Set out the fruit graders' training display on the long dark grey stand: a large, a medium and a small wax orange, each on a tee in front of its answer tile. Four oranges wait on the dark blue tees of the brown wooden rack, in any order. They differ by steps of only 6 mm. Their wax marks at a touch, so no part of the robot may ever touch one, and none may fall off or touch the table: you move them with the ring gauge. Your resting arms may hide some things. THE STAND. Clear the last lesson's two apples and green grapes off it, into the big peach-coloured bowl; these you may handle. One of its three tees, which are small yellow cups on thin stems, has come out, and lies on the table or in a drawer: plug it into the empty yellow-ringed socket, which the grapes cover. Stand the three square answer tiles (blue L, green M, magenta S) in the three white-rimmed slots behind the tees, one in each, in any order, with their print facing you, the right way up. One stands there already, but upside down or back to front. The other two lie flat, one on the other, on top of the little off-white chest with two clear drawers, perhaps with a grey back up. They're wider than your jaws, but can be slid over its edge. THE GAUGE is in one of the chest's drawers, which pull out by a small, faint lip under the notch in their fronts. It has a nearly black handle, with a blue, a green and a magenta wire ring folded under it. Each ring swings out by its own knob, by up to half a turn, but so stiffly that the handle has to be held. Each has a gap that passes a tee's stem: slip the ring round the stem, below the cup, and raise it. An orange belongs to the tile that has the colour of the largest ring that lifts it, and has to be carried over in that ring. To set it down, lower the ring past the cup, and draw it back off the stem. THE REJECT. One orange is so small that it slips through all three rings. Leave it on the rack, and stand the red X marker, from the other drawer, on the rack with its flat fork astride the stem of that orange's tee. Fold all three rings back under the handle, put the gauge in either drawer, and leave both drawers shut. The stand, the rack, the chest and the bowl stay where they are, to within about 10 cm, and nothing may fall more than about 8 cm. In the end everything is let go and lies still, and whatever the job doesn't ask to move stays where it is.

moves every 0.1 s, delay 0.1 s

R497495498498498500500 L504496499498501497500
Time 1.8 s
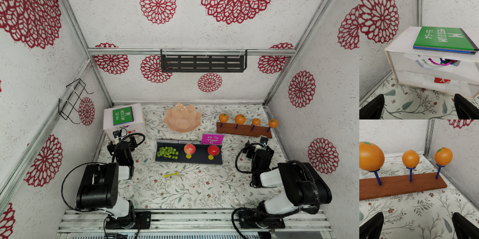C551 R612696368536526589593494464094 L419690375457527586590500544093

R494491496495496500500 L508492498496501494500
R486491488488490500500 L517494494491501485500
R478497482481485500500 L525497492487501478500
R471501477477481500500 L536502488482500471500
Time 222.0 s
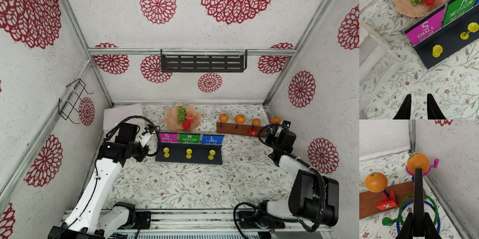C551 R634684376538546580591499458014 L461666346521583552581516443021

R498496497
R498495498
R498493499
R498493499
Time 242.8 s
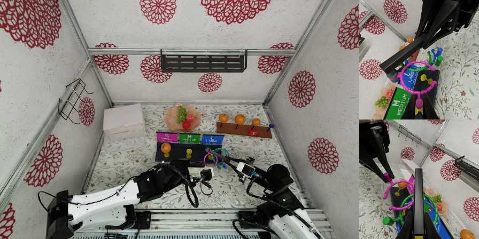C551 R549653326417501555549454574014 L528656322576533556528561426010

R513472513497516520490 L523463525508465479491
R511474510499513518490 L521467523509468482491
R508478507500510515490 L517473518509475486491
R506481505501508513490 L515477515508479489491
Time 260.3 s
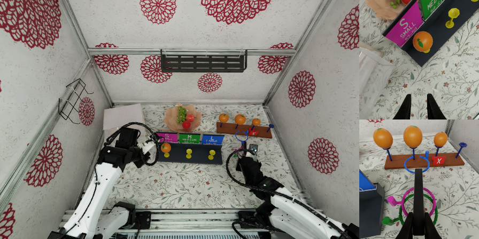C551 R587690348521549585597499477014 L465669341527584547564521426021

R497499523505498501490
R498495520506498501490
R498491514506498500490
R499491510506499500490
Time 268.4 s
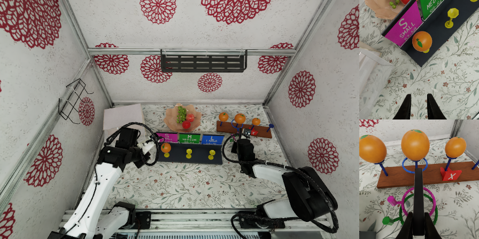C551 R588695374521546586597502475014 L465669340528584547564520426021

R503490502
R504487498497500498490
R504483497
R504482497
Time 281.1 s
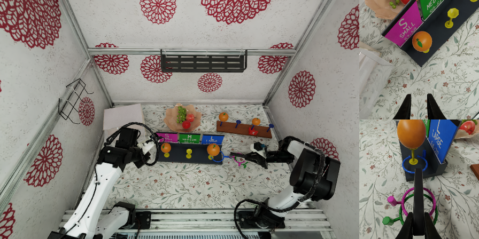C551 R590696348420555526530499595014 L465669340528584547564520426021

R509497488499507500490
R506497484499506500490
R504496483499506500490
R502496485498504499490
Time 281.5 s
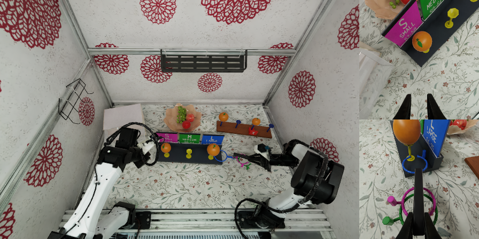C551 R594696345422555532537499593014 L465669340528584547564520426021

R500497487498503500490
R499497488498503500490
R499497487498503500490
R499497486497503500490
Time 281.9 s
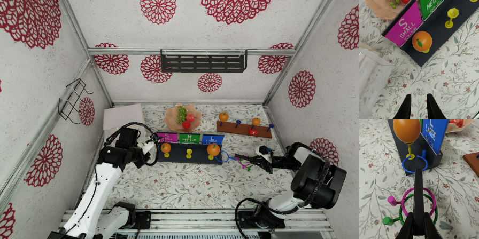C551 R595696343424555534540499591014 L465669340528584547564520426021

R499497489498502501490
R498498489497502501490
R498498489498502501490
R497498490
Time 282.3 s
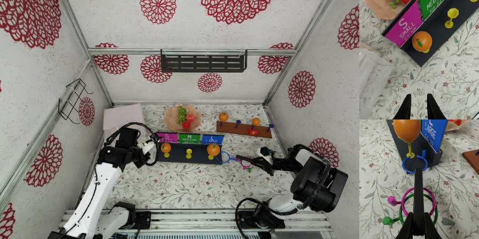C551 R596696341425556536543500590014 L465669340528584547564520426021

R497497492
R496497494
R496497494
R496497494
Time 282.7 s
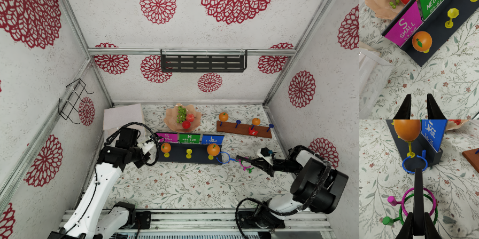C551 R596696340426556537544500590014 L465669340528584547564520426021

R497498495
R498499497
hold
hold
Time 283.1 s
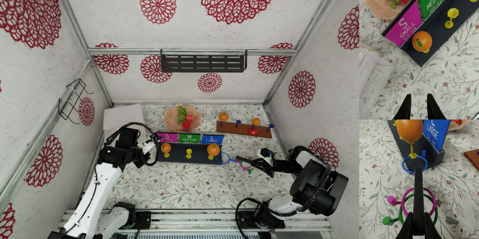C551 R595695339425556536544501590014 L465669340528584547564520426021

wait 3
R503498498500501499490
R505495496500502498490
R510488491501506494490
R514482486501509492490
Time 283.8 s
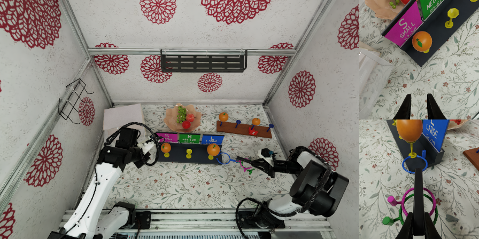C551 R596694338427557538546501589014 L465669340528584547564520426021

R517471479503515489490 L501499496497499499500
R518465474503520488490 L502499492494498499500
R511456473507524490490 L506495486490501501500
R503451474511526492490 L510491482488503503500
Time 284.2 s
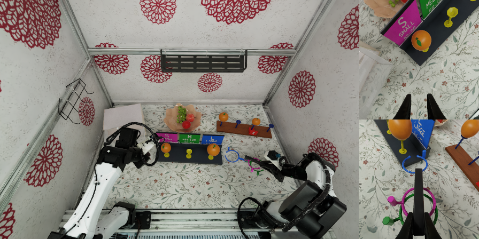C551 R602684332444563554560485579014 L465669339528585545564519426021

R488450483516520497490 L514490479487511508500
R477449492521514501490 L514492477486517512500
R465453502525500506490 L512496476488524516500
R458457506527491509490 L510500475490530519500
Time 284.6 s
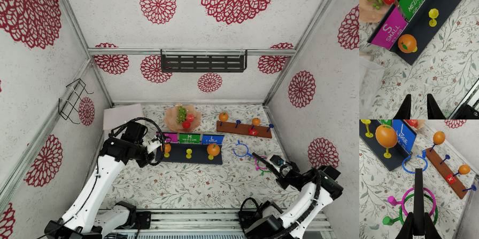C551 R600668325466557575571463560014 L471664335528590533553514416021

R452467508526479509490 L508502474492534519500
R449473507526471506490 L507502475494536518500
R451482506524466503490 L507502477497538516500
R454489505522464500490 L508501478498540513500
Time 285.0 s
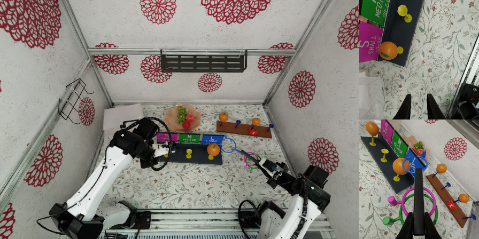C551 R584663325447539575561456566014 L477663329524595519519515403021

R456498504521464497490 L508501481500542509500
R457503503522464494490 L509501484501543505500
R457509503522465493490 L510501485502543500506
R458511503523466492490 L512501486503543496506
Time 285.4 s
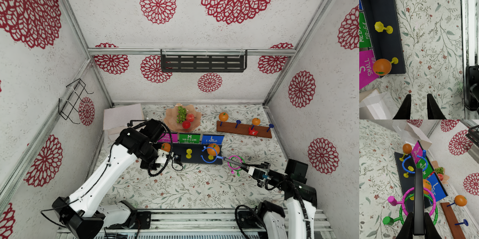C551 R570667323424532556535447577014 L480663325522597513483517403021

R457513503525468492490 L514500485505541491506
R457514504528470492490 L516500483506540488500
R456512505531472494490 L517505477507538487505
R454509507534473496490 L517509473508536487500
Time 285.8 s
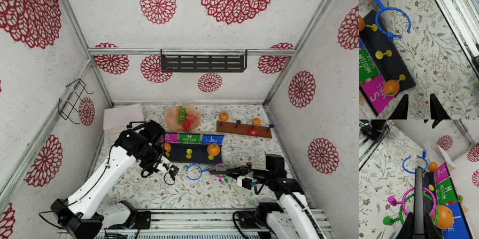C551 R553676319408532523497436577014 L484662320533594507445526421029

R457502509534477499490 L515516472506531489500
R461495510533480502490 L514519472505526492500
R471489512529487505490 L512523478501519495500
R478486511525491506490 L510525482499513497500
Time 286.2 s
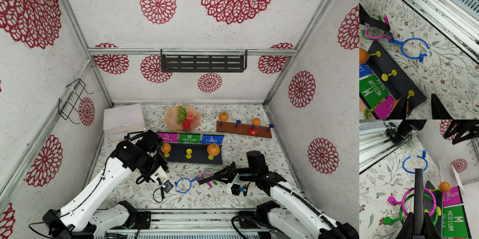C551 R541682317406533503476424561014 L487667313543590503427536442032

R486485510519495505490 L509522489498507499500
R490487509515497504490 L509519492498504499500
R493489508511499503490 L508513495498502499500
R494490507510499503490 L505512495497501499500
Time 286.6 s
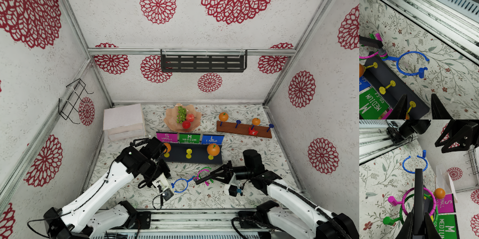C551 R538681318405531502475418551014 L489673309544590499422537449032

R495490507509499503490 L502509496497500500500
R495491506508499503490 L501507495497500500500
R495492505507499503490 L501505495496500500500
R496492504506500502490 L500505495496499500500
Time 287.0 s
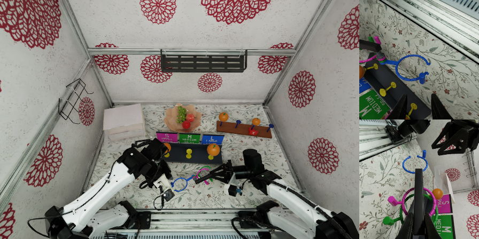C551 R537681319405530502475416548014 L490675310544590499422538450032

R498494504504500501490 L499505494496499501500
R499497503 L499505494496499501500
R500498502 L499504494496500500500
R500498501 L500503496
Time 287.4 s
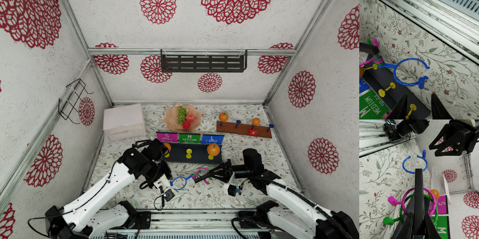C551 R536679319404528503476413544014 L490675309544590499422537449032

R500498501 L500502497
R500498501 L500501498
R500498501
R500498501
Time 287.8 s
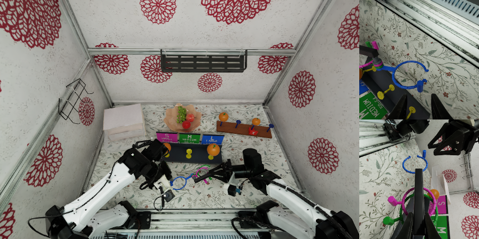C551 R536679319404528503476413544014 L491676308545589497423537449032

hold
hold
hold
hold
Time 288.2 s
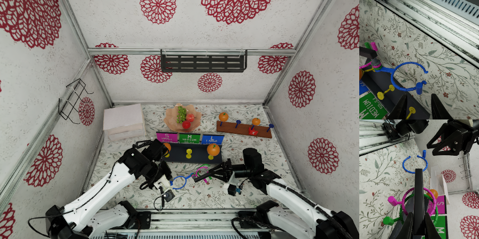C551 R536679320404528503476413543014 L491676308545589497423537449032

hold
hold
hold
hold
hold
